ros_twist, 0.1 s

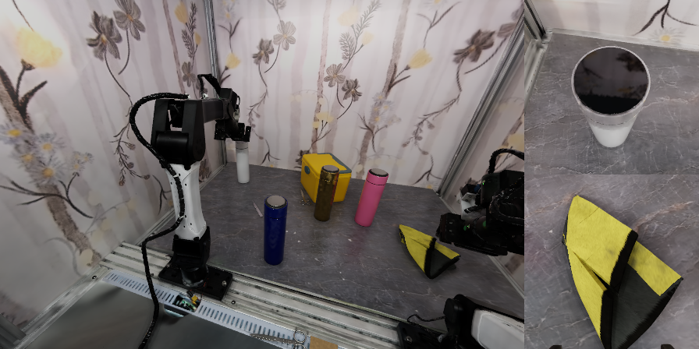R 211 -334 155, 65 -10 -75, -15 -99 0, 50. L 477 374 260, 74 12 -66, 15 -99 -1, 99. Camera -283 25 536, 84 25 -48, 29 -96 0

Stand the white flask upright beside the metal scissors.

right_twist: {linear: {x: 0.000, y: 0.000, z: 0.000}, angular: {x: 0.00, y: 0.00, z: 0.00}}
right_gripper: {position: 0.050}
left_twist: {linear: {x: 0.009, y: -0.003, z: -0.016}, angular: {x: 0.00, y: 0.00, z: 0.00}}
left_gripper: {position: 0.099}
